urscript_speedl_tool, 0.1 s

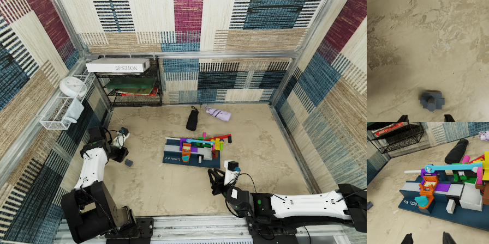R 120 695 292, -44 26 86, 85 42 32, 29. L -306 738 413, 14 86 49, 92 7 -38, 32. Camera 863, -1 78 63, 100 1 0

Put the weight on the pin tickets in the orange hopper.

speedl(in_tool([0.000, 0.000, 0.000, 0.00, 0.00, 0.00]), a=5) # right
rq_move(172) # right
speedl(in_tool([-0.097, -0.012, 0.018, -0.02, -0.08, -0.08]), a=5) # left
rq_move(167) # left
